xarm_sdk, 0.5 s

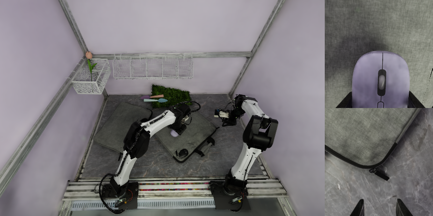R 386 -372 83, 7 25 -97, 95 -31 -1, 35. L 333 -40 91, 16 -16 -97, -70 -71 0, 57. Camera -119 72 875, 64 -1 -77, -2 -100 0
right.set_servo_cartesian([386.3, -371.9, 83.3, -179.3, -15.1, 72.0])
right.set_gripper_position(326)
left.set_servo_cartesian([333.1, -40.3, 91.2, 180.0, -13.3, -44.7])
left.set_gripper_position(534)

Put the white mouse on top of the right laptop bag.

right.set_servo_cartesian([385.7, -379.9, 74.1, -178.2, -14.6, 83.4])
right.set_gripper_position(315)
left.set_servo_cartesian([354.6, -43.4, 72.2, 180.0, -12.7, -41.3])
left.set_gripper_position(152)
